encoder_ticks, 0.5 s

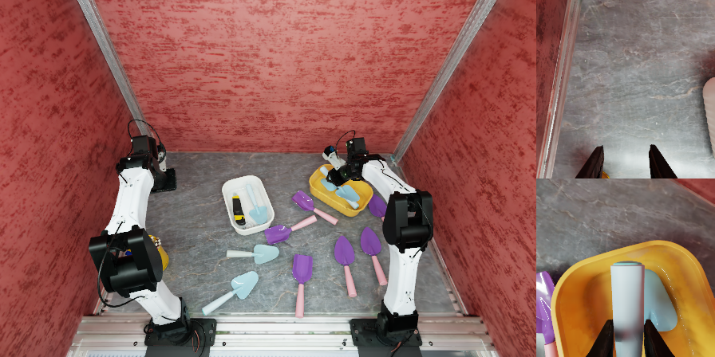R joints 5 125 104 -40 -16 -26, 528 -206 96, 44 30 -84, 58 -81 2, 22. L joints 14 97 92 -57 2 2, 402 393 196, 44 8 -89, 18 -98 0, 36. Camera -125 62 887, 63 -1 -78, 0 -100 2
2110,3471,3234,1595,1871,1758,22,2205,3153,3089,1395,2066,2076,36

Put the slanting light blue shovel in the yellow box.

2091,3515,3147,1725,1848,1740,0,2205,3153,3089,1395,2066,2076,37
